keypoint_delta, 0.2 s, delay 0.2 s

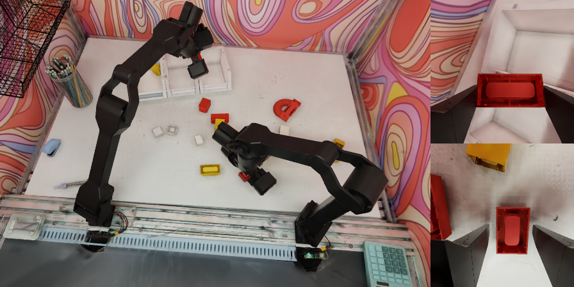R 119 786 317, 11 99 8, 62 0 -78, 45. L -58 679 721, 17 80 57, 39 48 -79, 59. Camera 811, 2 88 47, 100 -2 0

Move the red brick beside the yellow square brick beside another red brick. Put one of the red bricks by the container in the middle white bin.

R499500500504501496499500503 L445509518459491521503527462
